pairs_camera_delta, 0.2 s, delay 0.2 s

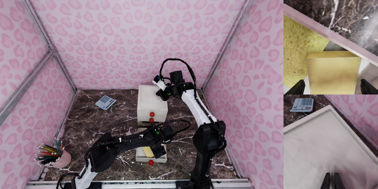R 105 -7 871, -56 11 82, 60 -63 49, 8. L 85 328 831, 8 54 84, 45 73 -51, 82. Camera 896, 0 -65 -76

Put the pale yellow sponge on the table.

R: position x=+8 y=+22 z=+16 rotation rx=-4.9 ry=+2.9 rz=-0.5 grip=-1 | L: position x=+2 y=+8 z=+16 rotation rx=+1.5 ry=+0.7 rz=+0.0 grip=+1
